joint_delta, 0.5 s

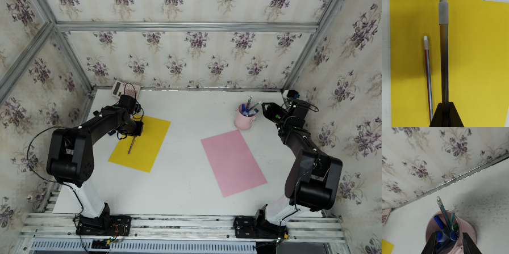R joints -18 95 58 9 -28 23, 469 -364 183, 89 22 -39, -4 -83 -56, 28. L joints -10 106 74 -40 1 -1, 398 231 62, 30 -7 -95, -16 -99 2, 4. Camera -118 -30 868, 57 0 -82, 1 -100 1

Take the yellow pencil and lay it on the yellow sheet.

R496518521476487488501 L503532455538492492496
